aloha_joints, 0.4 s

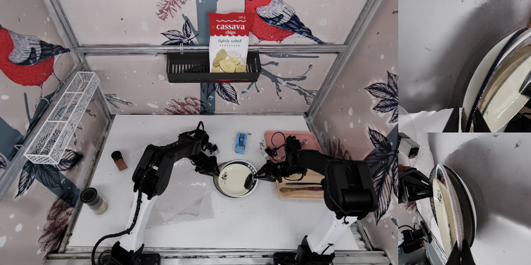R joints -2 105 59 -38 -49 4, 320 -186 64, 8 76 -64, -1 -64 -77, 5. L joints -29 135 98 -46 43 -11, 353 -19 23, -24 -64 -73, -24 -69 69, 19. Camera -120 63 887, 64 0 -77, -1 -100 0
[-0.499, 2.353, 1.718, -0.805, 0.750, -0.195, 0.20, -0.028, 1.830, 1.023, -0.663, -0.864, 0.068, 0.05]

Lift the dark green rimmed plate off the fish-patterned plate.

[-0.498, 2.346, 1.746, -0.850, 0.741, -0.198, 0.19, -0.070, 1.815, 1.045, -0.745, -0.855, 0.022, 0.00]
